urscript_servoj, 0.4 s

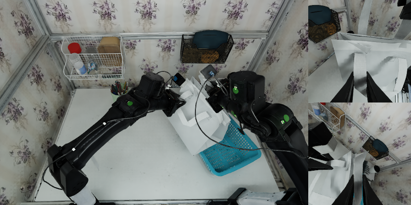R joints 34 73 103 -55 21 -24, 296 -164 455, 91 20 -37, 38 -77 51, 15. L joints -44 96 101 -32 18 6, 320 -75 356, 42 -80 -43, -88 -47 2, 21. Camera -145 35 886, 65 -1 -76, -1 -100 0
servoj([0.5886, 1.2698, 1.7999, -0.9624, 0.3617, -0.4211]) # right
rq_move(213) # right
servoj([-0.7748, 1.6734, 1.7543, -0.5505, 0.3106, 0.1083]) # left
rq_move(196) # left

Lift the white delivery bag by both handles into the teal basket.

servoj([0.3374, 1.1852, 1.7309, -0.9586, 0.1726, -0.5346]) # right
rq_move(233) # right
servoj([-0.8566, 1.8850, 1.9944, -0.5753, 0.2793, 0.1136]) # left
rq_move(214) # left
